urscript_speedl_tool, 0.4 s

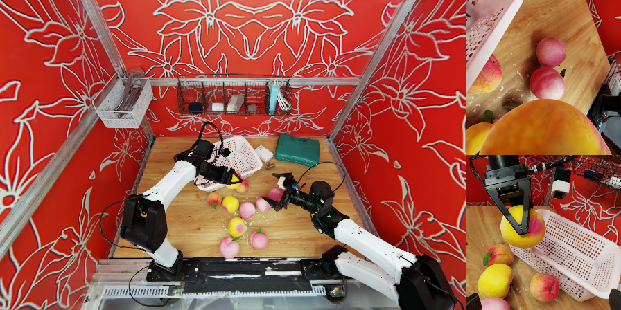R 149 646 384, -84 13 52, 48 -23 84, 98. L 3 680 435, 76 65 7, 60 -65 -47, 75. Camera 869, 0 76 65, 100 0 0

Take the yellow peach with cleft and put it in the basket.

speedl(in_tool([0.000, 0.000, 0.000, 0.00, 0.00, 0.00]), a=5) # right
rq_move(1) # right
speedl(in_tool([0.048, 0.038, 0.071, -0.30, -0.05, -0.15]), a=5) # left
rq_move(165) # left
